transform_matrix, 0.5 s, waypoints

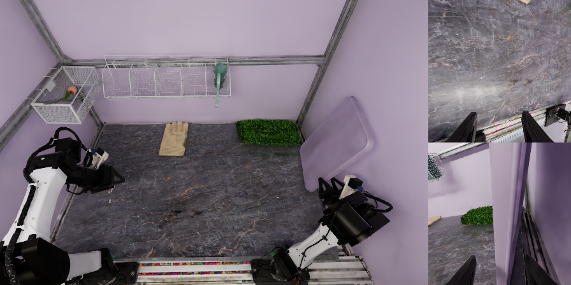R 285 -526 140, 98 17 -3, 16 -96 -23, 57. L 253 277 212, 27 -44 -86, 11 -87 48, 49. Camera -127 -72 895, 63 -1 -77, -2 -100 0
right matrix: 0.065 0.161 0.985 0.285 -0.219 -0.961 0.171 -0.526 0.974 -0.227 -0.027 0.140; gripper: 0.057
left matrix: 0.958 0.106 0.267 0.253 0.219 -0.871 -0.440 0.277 0.186 0.480 -0.857 0.212; gripper: 0.049

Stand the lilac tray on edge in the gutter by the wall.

right matrix: 0.046 0.097 0.994 0.243 -0.155 -0.983 0.103 -0.498 0.987 -0.159 -0.030 0.156; gripper: 0.058
left matrix: 0.958 0.106 0.267 0.253 0.219 -0.870 -0.442 0.277 0.186 0.482 -0.856 0.212; gripper: 0.050
